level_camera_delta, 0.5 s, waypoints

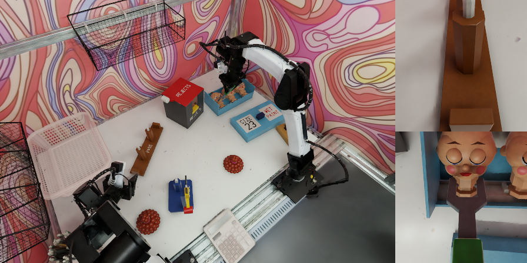R 135 641 691, -8 99 7, 82 2 57, 20. L -280 743 322, 18 45 87, 97 3 -22, 58. Camera 805, -1 81 58, 100 1 0

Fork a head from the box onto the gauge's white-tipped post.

R506504490495499495481 L505511495497501495501
